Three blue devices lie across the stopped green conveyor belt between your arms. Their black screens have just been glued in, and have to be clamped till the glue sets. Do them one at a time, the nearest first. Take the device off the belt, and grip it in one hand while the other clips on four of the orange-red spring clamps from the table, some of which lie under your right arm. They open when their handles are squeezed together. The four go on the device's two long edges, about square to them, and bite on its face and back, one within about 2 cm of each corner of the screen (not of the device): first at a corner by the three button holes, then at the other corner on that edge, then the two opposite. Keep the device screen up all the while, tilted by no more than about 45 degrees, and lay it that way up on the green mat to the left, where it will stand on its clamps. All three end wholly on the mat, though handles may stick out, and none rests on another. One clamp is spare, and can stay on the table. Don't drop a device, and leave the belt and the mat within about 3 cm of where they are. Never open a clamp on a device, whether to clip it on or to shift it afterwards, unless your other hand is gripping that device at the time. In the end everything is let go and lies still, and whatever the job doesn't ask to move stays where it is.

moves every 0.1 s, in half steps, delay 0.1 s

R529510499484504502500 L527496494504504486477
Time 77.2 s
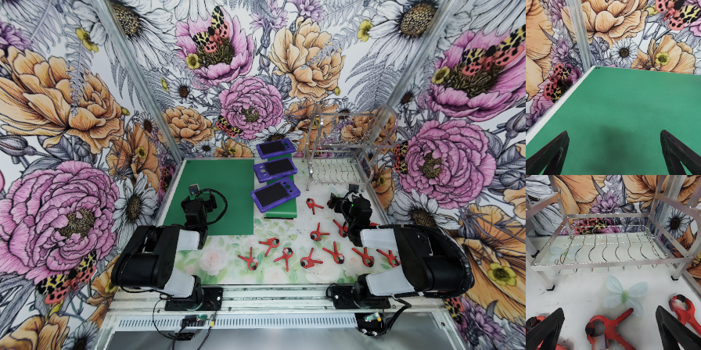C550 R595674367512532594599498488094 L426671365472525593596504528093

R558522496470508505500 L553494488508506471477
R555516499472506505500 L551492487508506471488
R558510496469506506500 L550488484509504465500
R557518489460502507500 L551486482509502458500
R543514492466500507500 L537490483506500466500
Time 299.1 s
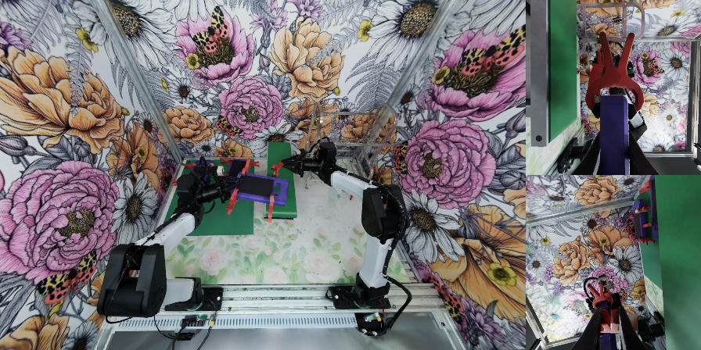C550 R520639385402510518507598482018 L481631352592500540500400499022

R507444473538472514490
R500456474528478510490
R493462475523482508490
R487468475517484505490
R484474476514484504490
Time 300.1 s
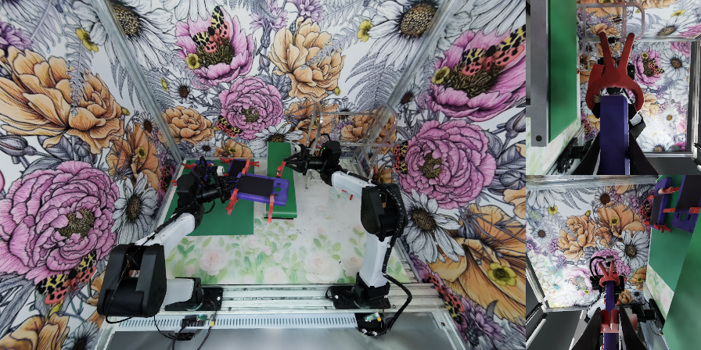C550 R522634381400501504501600496018 L481631352592500540500400499022

R491480492510494502490
R491482492510494502490
R492482494508496501490
R494484498506498502490
R499490502
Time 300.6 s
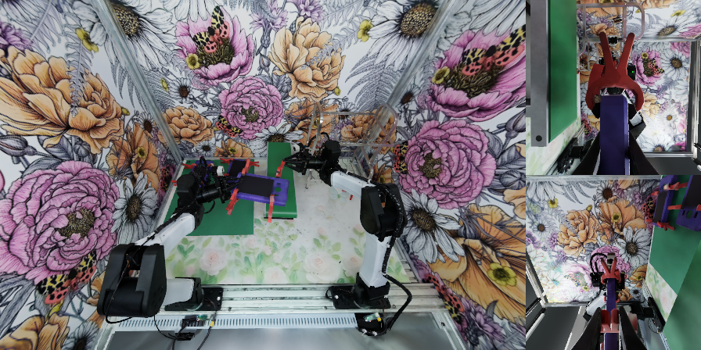C550 R520632379400500501500600500018 L481631352592500540500400499022

R501496503
hold
hold
hold
hold
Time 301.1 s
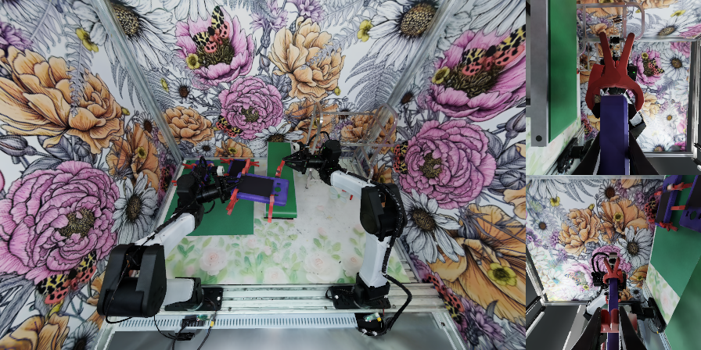C550 R520631379400499501499600501018 L481631352592500540500400499022

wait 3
R494502493500496500490
R489502485500492500490
R482502477500488500490
R476500470500484500490
R474502465501482498490
R474502465501482498490
R477502466501484498490
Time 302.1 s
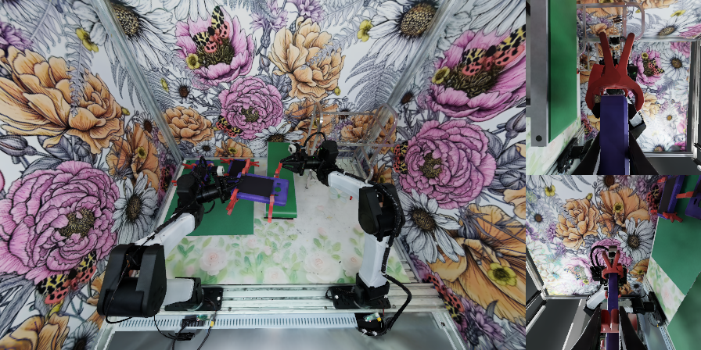C550 R517631376400499495499600500018 L481631352592500540500400499022

R481502468500484500490
R487502475500488500490
R493502482500492500490
R496504490
R497506492
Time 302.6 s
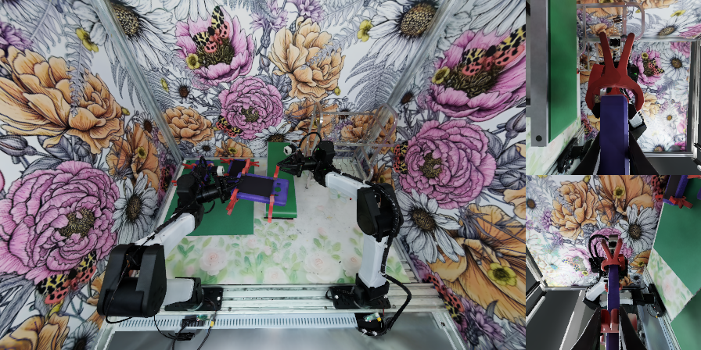C550 R514631371401499485499600501018 L481631352592500540500400499022

R496506494498498499540
R496506494498498499540
R496506494498498499535
R498506495498498499507
R498504495
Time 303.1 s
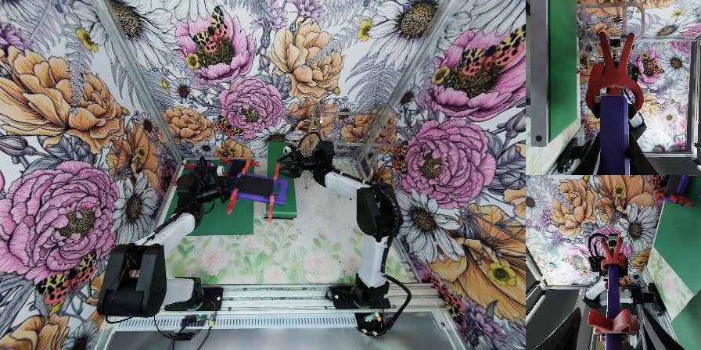C550 R513631370401499485499600501060 L481631352592500540500400499022

R500504496
R515504517
R529504538
R550504545498506499500
R567500546498512499500
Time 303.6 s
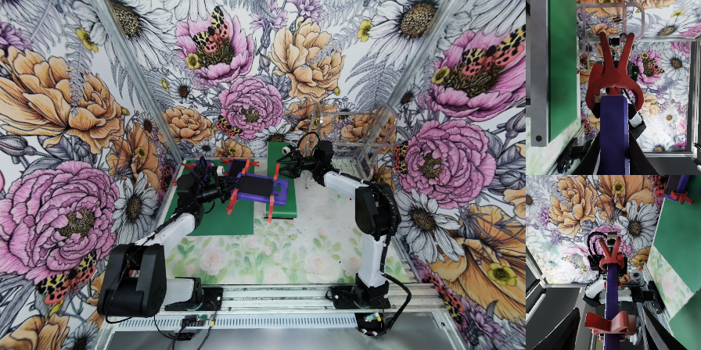C550 R514632372402500483499600500062 L481631352592500540500400499022

R559492529500512500500 L474516504499494502490
R537490516502508501500 L447532506499490502490
R514490504 L424546509498486504490
R503490497 L444542504498490504490
R503492497 L450544500500494504490
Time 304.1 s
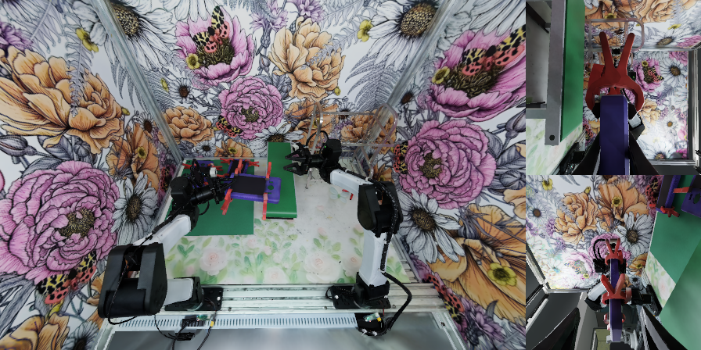C550 R522632377401500489500600500062 L472634354588501547501400501022

R503492497 L447552497502494505490
R503494499 L431566499500492504490
R503492499 L448556500498492504490
R503492499 L451552497500494504490
R503494499 L449552493502494505490
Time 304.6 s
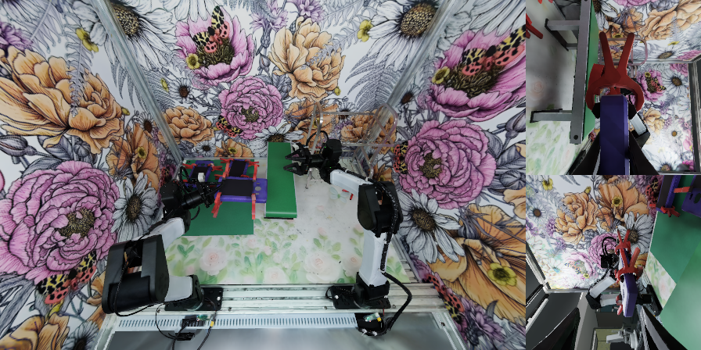C550 R522632377401499489500600499062 L461641355584503554503400501022

R503494499 L432562495500492504490
R503494499 L450556496498494504490
R503494499 L461562490498494504490
R501494498 L465570485500494504490
R501494498 L456586486499492506490
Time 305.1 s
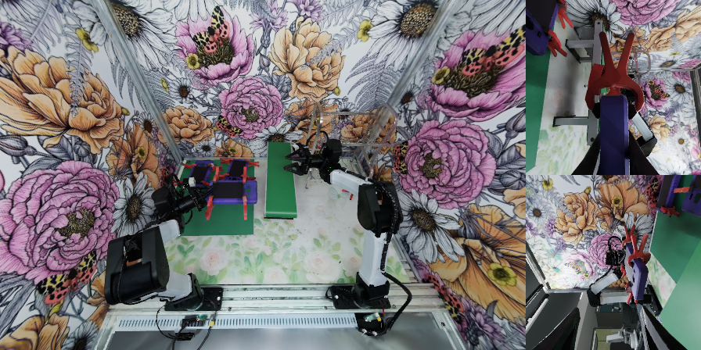C550 R522632377401499489500600499062 L450649356579505561506400500022

R501494498 L466568488498494504490
R501494498 L475568487501494507490
R500496500 L479572482504494510490
L473592482502490512490
L478576484499492508490
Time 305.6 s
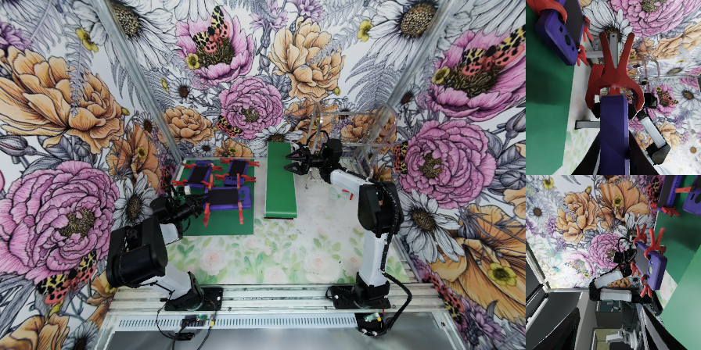C550 R522632377401499489499600500062 L442662355574508567510400501022

L481568488500490511490
L485560489501490513490
L486566487499490513490
L488566486498490510490
L490558487499492508490
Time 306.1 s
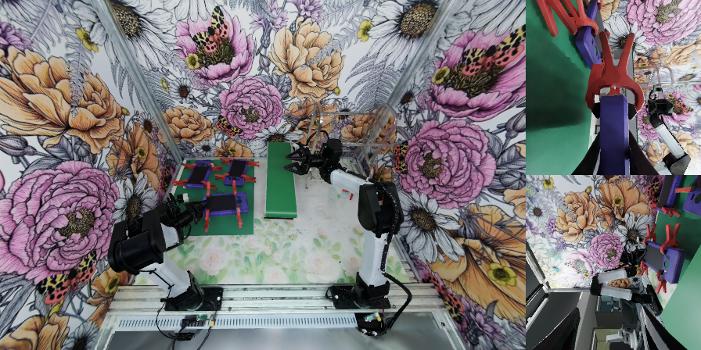C550 R522631377401499489499600500062 L439672355568513572516401503022

L492546488499494506490
L494532489
L498526488
L504528486
L504532484
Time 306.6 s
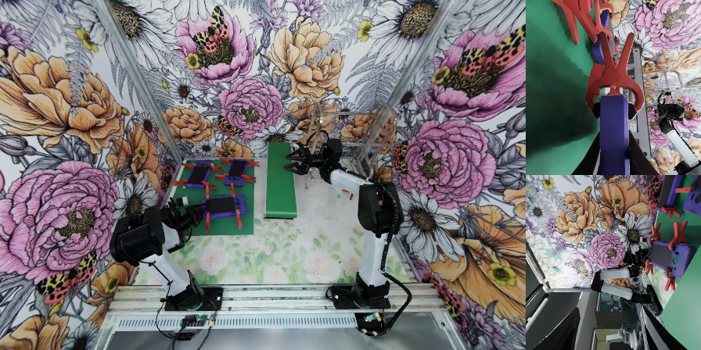C550 R522631377401499489499600500062 L436679355563516576520402504022

L506534485
L506534485
L506526485
L506518485
L507512483
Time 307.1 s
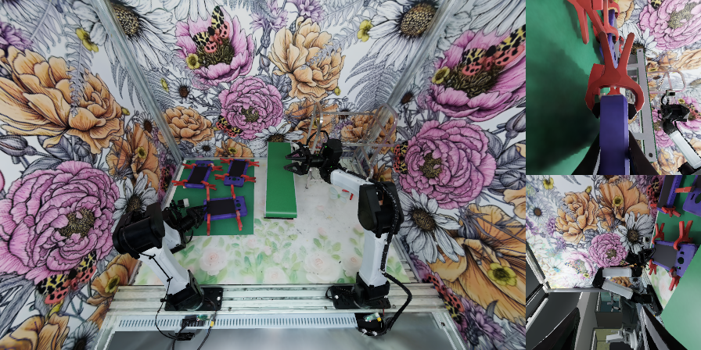C550 R522631377401499489499600500062 L436683355563516576521402504022

L507514483
L507514483
L507516483
L506514485
L505508489
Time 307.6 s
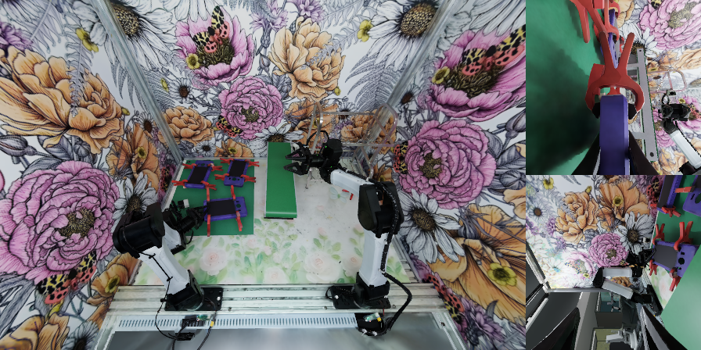C550 R522631377401499489499600500062 L436684354563517576521402504022

L505502493
L506498496
L506498496
L503500497
hold
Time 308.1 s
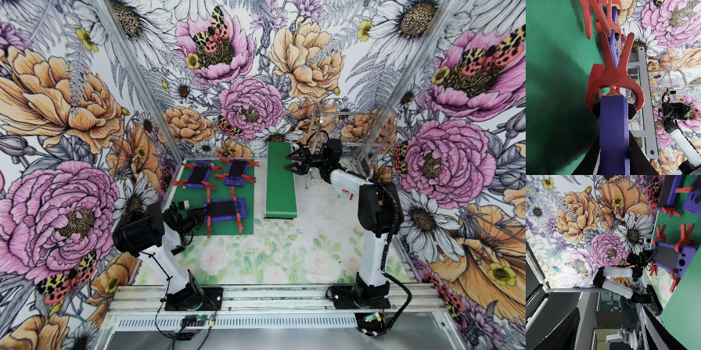C550 R522631377401499489499600500062 L437684353564516575520402504022

hold
hold
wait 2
L498504499496500500514
L496508500492500499509
L493512501488498497521
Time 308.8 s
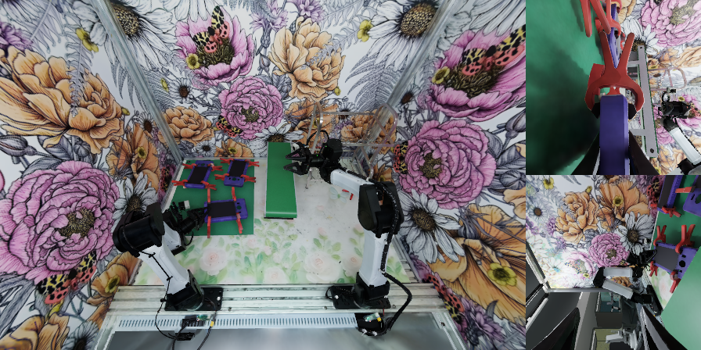C550 R522631377401499489499600500062 L437685353565517575519402505027

L491512505486498496512
L491510505486496498520
L491510505486496498513
L490512504486496498521
L487516505484496497515
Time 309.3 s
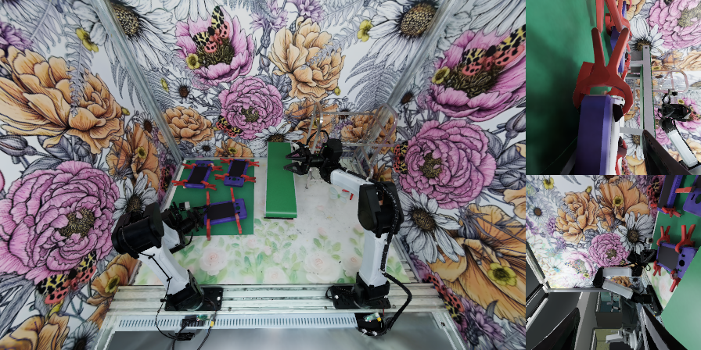C550 R522631377401499489499600500062 L437686353566519573517402511056

L490512504487494499507
L490508502491494501500
L486504498495496502500
L477502492495496502500
L462500482495496502500
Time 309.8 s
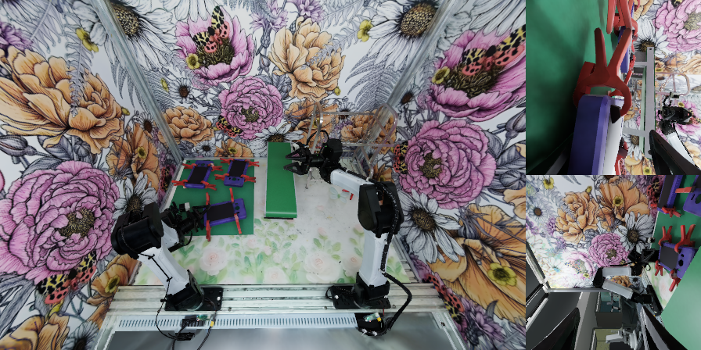C550 R522631377401499489499600500062 L435688352566522572515402516070

L453500473495496502500
L448504463495498502500
L452508456494500499500
L475490461492504499500
L496470468491506496500
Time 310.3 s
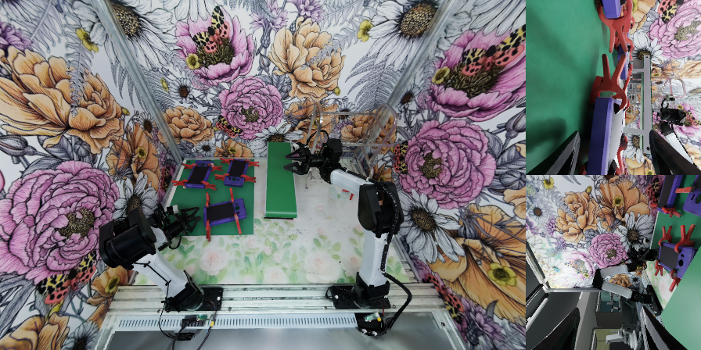C550 R522631377401499489499600500062 L423687349562522576517402514070

L514432478491506496500
L516406483489504495500
L513430486488502493500
L510468487486500492500
L513506486483500489500
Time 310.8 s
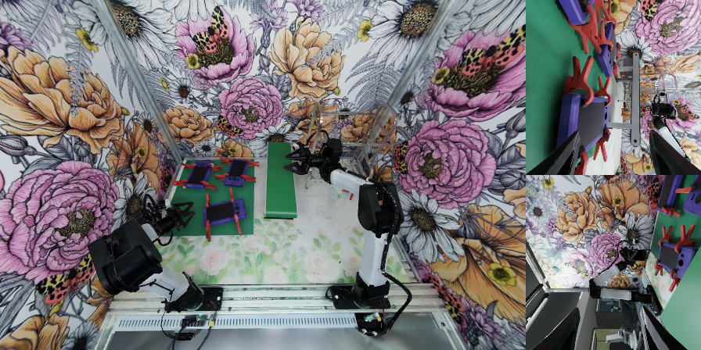C550 R522631377401499489499600500062 L422671347563521574520403510070

L511516485482498490500
L507514488486498492500
L507514490487498495500
L506512492491498496500
L502510494492498499500
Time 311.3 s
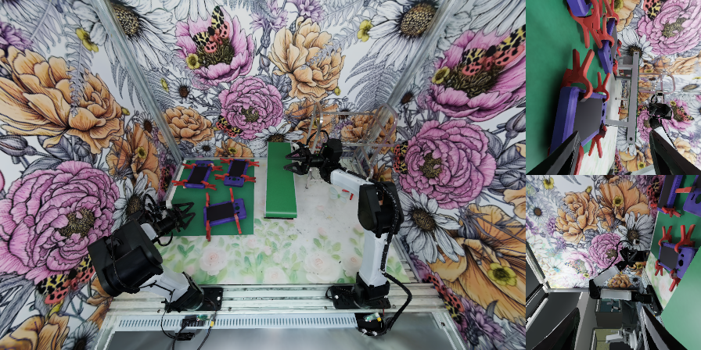C550 R522631377401499489499600500062 L423672346564522573516402515070

L502508496494498499500
L501506498
L498504499
hold
hold
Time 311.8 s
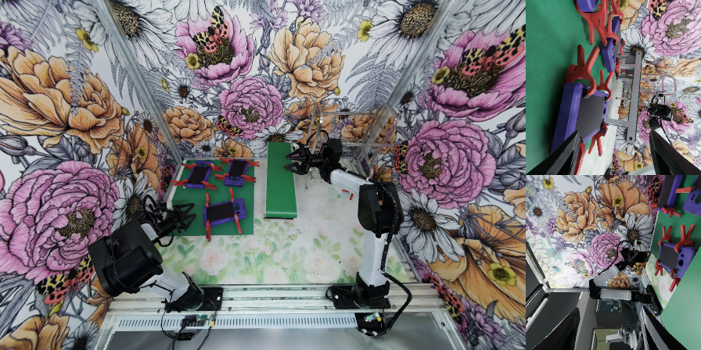C550 R522631377401499489499600500062 L424673345564523573515403518070

hold
hold
hold
hold
hold
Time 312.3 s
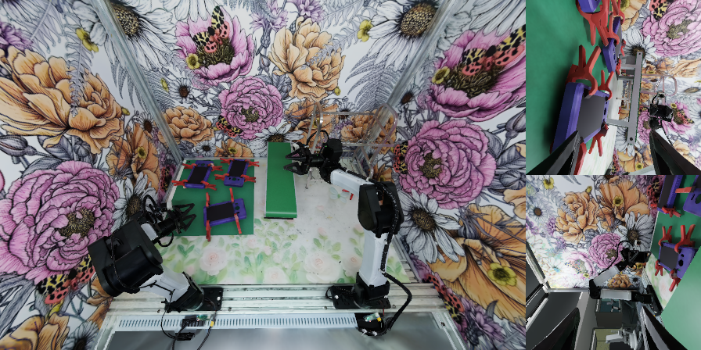C550 R522631377401499489499600500062 L424673345564524573515403519070

hold
hold
hold
hold
hold
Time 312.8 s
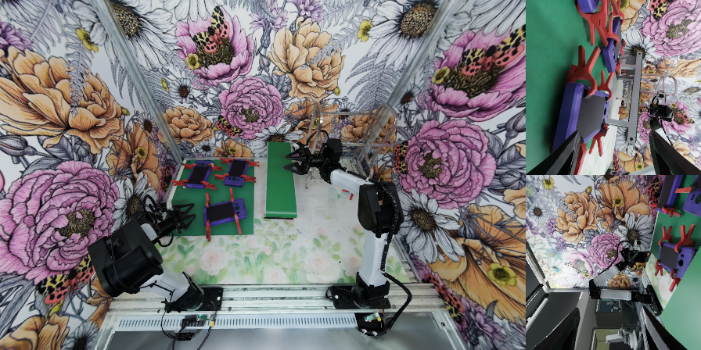C550 R522631377401499489499600500062 L424673345564524573515403518070

hold
hold
hold
hold
hold
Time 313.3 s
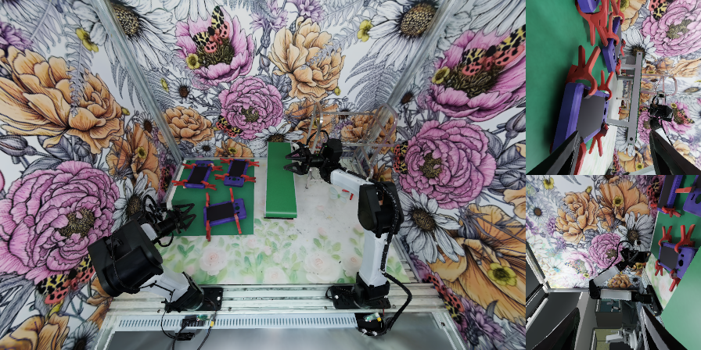C550 R522631377401499489499600500062 L424673345564524573515403518070

done
